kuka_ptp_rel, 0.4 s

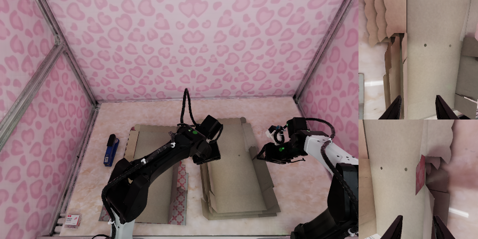R joints -7 92 60 -45 -29 -1, 329 -259 86, 24 46 -85, 2 -88 -47, 38. L joints -45 111 95 -50 5 -51, 318 -34 130, 21 -34 -92, 6 -93 36, 43. Camera -100 65 897, 63 2 -78, -3 -100 -5

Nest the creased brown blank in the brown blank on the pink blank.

R: PTP_REL {A1 -0.01, A2 -0.03, A3 -0.04, A4 0.01, A5 -0.05, A6 -0.05}
R: GRIP(38.4)
L: PTP_REL {A1 0.12, A2 0.01, A3 0.05, A4 -0.08, A5 0.29, A6 -0.07}
L: GRIP(44.4)
